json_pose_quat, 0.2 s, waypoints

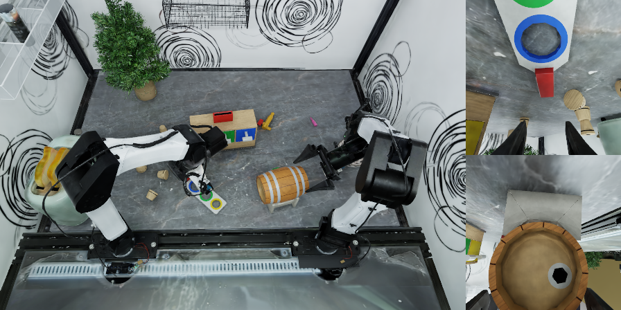R 176 -237 126, -18 79 -59, -96 -27 -7, 94. L 235 138 74, 35 35 -87, -70 71 0, 39. Camera -199 -8 881, 51 -2 -86, -2 -100 1
{"right": {"position": [0.176, -0.237, 0.126], "rotation": [0.298, -0.718, 0.527, 0.343], "gripper": 0.094}, "left": {"position": [0.235, 0.138, 0.074], "rotation": [0.239, -0.367, 0.894, 0.100], "gripper": 0.039}}

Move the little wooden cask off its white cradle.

{"right": {"position": [0.181, -0.237, 0.127], "rotation": [0.310, -0.719, 0.525, 0.335]}, "left": {"rotation": [0.238, -0.366, 0.894, 0.101], "gripper": 0.040}}
